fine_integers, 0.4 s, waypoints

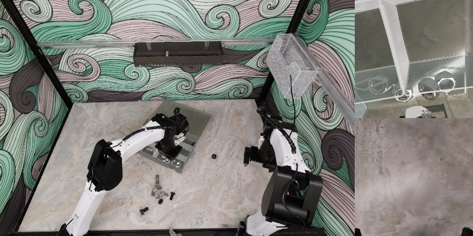R 247 -387 118, -1 1 -100, -30 -95 0, 93. L 333 -29 63, 2 -3 -100, -61 -79 1, 25. Camera -131 -66 881, 65 0 -76, -2 -100 -2
24711,-38686,11779,-30990,4839,159,9260,33286,-2948,6258,29517,-9988,512,2477

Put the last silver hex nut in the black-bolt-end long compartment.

24720,-38680,11790,-30988,4835,163,9260,33571,-2542,3539,29883,-9901,-118,24
